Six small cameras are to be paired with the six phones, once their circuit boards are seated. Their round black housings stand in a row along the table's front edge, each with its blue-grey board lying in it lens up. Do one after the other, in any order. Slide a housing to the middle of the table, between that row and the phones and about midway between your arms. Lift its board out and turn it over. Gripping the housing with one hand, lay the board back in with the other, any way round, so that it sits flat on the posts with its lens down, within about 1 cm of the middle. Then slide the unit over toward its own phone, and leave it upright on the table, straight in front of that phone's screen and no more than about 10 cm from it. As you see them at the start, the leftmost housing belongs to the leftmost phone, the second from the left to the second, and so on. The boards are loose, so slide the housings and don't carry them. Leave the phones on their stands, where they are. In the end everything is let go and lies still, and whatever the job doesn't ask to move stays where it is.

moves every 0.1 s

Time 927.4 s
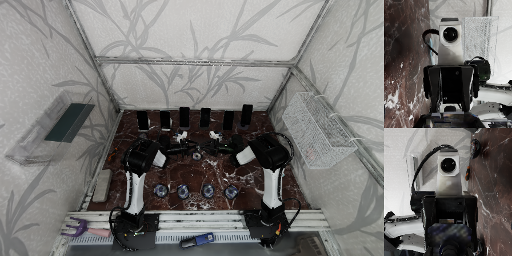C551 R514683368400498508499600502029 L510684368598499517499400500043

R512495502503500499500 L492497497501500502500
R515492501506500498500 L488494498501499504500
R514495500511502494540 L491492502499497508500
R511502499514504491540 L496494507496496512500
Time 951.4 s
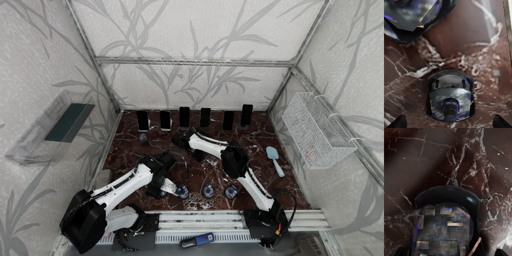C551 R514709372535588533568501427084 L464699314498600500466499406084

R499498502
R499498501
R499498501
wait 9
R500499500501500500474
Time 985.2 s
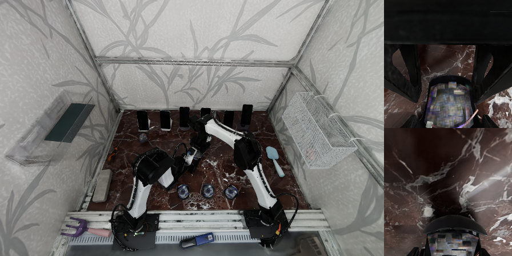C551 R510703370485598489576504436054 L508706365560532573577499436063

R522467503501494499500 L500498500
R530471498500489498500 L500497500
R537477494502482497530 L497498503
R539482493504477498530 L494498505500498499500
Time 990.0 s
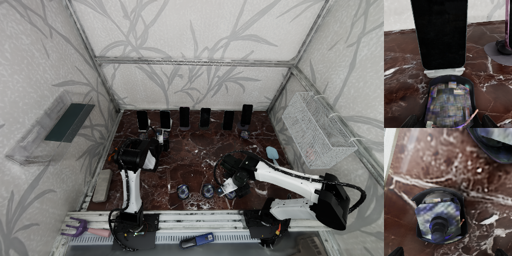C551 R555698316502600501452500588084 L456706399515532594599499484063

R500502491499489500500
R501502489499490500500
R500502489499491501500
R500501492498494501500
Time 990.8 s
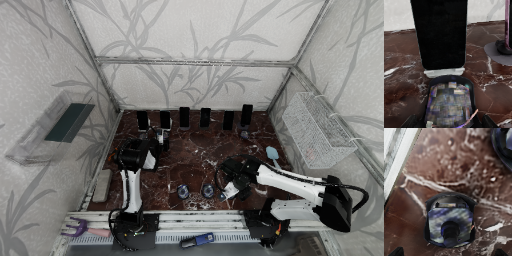C551 R555699313502600502443499582084 L456706399515532594599499484063

R500501497
R500501497
R500501497
R500501497
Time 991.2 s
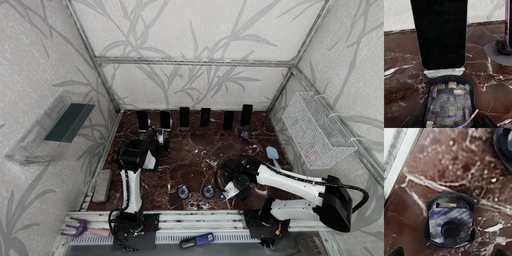C551 R555699313502600502442499581084 L456706399515532594599499484063

R500501497
R500501498
R500501498
hold
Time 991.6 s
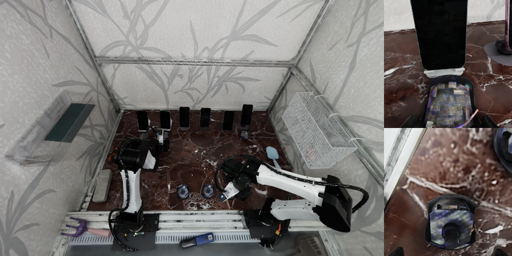C551 R555699313501600501442500581084 L456706399515532594599499484063

hold
hold
hold
R496504500500503500500 L499498496500500500518
R491507500500504501500 L499497493500500500518
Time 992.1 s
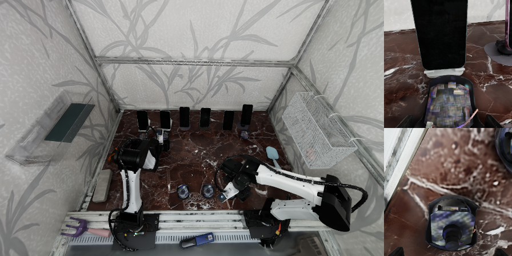C551 R555699312502600500442501581084 L456706399515532594599499484074

R485513498501506501500 L499495490499500500512
R481515497501506502500 L499494487
R480514498502506503500 L499491488
R484512501502505504500 L499488487
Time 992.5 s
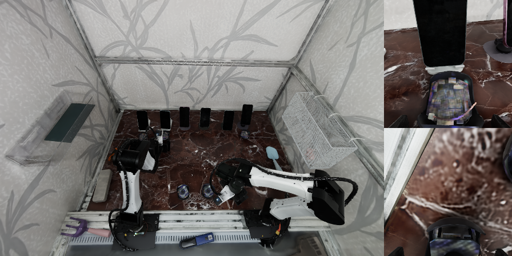C551 R552704310504600499443503582084 L455706397515533593599499484080

R487510503502504504500 L498489486
R490509504502503503500 L498491485
R490508504502502503500 L498492486
R491507503502501503500 L499494487
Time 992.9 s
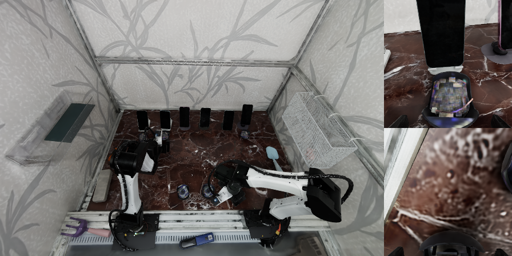C551 R550707310503600499445502584084 L455703394515532594599499484080

R492506503502501503500 L499495488
R495505502 L499495491
R498505501501501501500 L499495493
R498503501 L499497493
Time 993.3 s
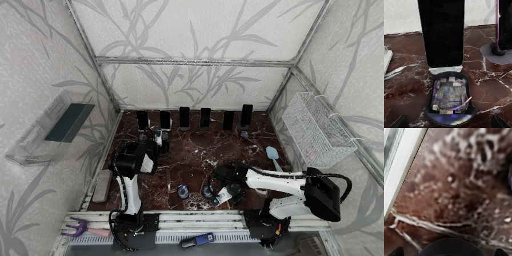C551 R550709310503600499445502584084 L455701393515532594599499484080

R497501502 L500498493
R496501503 L500499493
R496500503 L500499494
R496500503 L500499494
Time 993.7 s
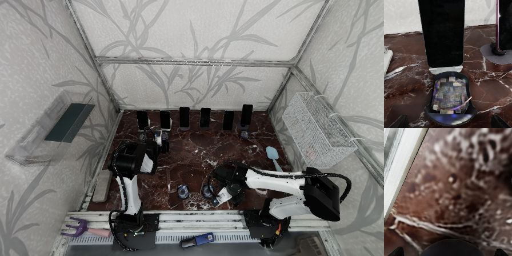C551 R550709310503600499445503583084 L455701393515532594599499484080

R496500503 L500499494
R496500502 L500498495
R497500502 L500500497
R498500501
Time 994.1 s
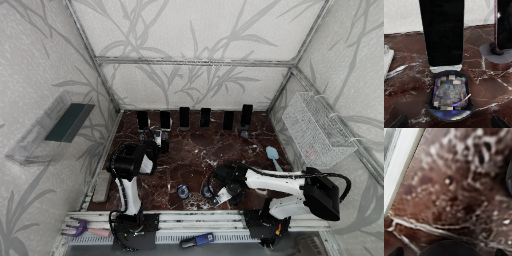C551 R549709310502600499446502584084 L454701391515532593599499484080

hold
hold
hold
hold
R501500501500500500467 L505498496499502497491
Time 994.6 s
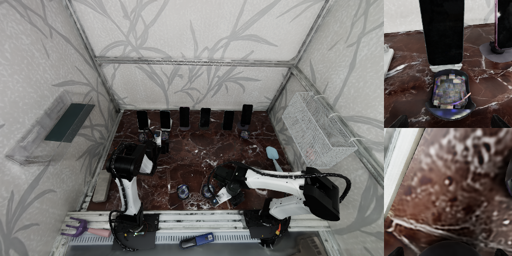C551 R549709310502600499446502584077 L454701391515533593599499484079

R501500501501500500467 L509495492498504493491
R498497504501501501482 L514488484494506487495
R496494507502502502495 L518481479492507483500
R495494508502502502495 L520477473489508479500
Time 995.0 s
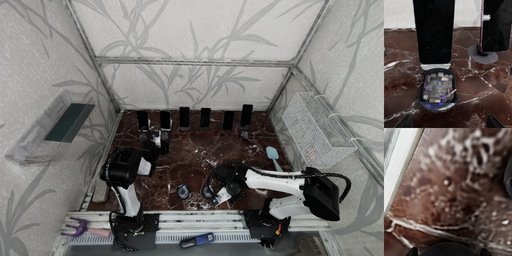C551 R549709310502600500446501584057 L458695386524533591597487480072

R494494509502503502495 L522481469486509477500
R491492520502507503505 L522489467482509477500
R488491531502510503500 L521494466480510477500
R484491542502515503500 L518498473480509478500
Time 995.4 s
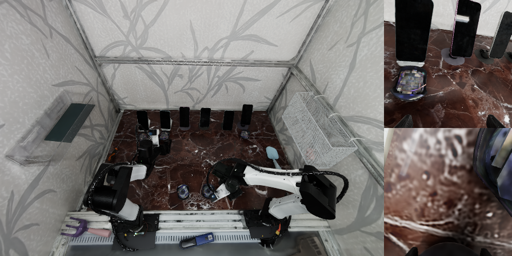C551 R548709313502600500450501587057 L463686379537534586591466474072

R483493546502517503500 L514500479482509478500
R485494539502515502500 L511503486485507482500
R486494540502517502500 L510499490487508482500
R486494542501519501500 L511492493489508482500
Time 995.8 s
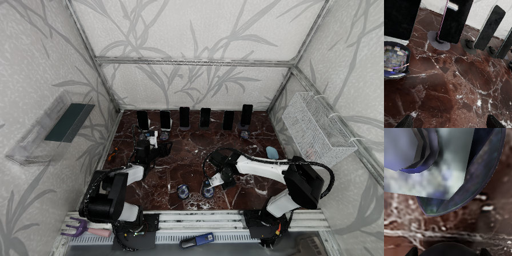C551 R543708327501600500467500594057 L466687373551539577579443476072

R488495538501517501500 L509488496492507484500
R488495538500519500500 L509488496492508483500
R487495537500521500500 L510491495491508482500
R489495532500518500500 L508493496492507485500
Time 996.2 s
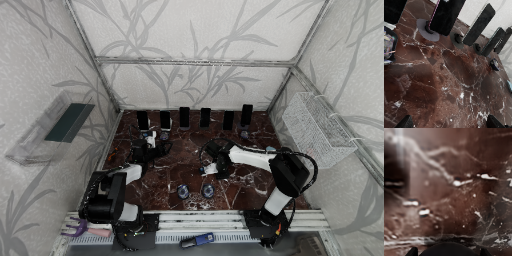C551 R538708339500600500485500599057 L468685370561537570567429479072

R488495533500520500500 L509493496492508484500
R487496534499522499500 L509492496492509482500
R488496530499519499500 L507492498494507485500
R486496531500521500500 L508493494492508483500
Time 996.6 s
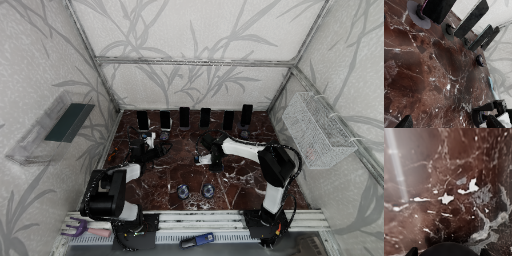C551 R533709348500600500504500600057 L469685368570533563554417484072

R486496530499523499500 L510494490491509481500
R488496525499519499500 L507496492493507485500
R485497528499521500500 L508498490492508484500
R485497527499524499500 L508497488491508482500
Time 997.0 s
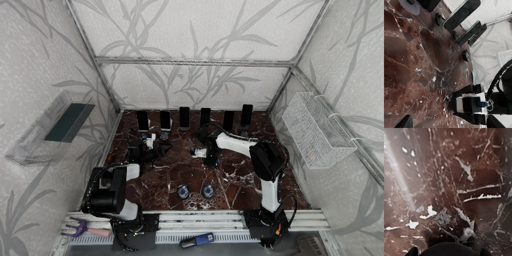C551 R527708356500600499522501598057 L471684365579526556539408489072

R476496530499527499500 L506497491493506485500
R471497529499528500500 L503496494495504489500
R470497523499529499500 L502494498499503494500
R471498519498529499500 L501496500500502496500
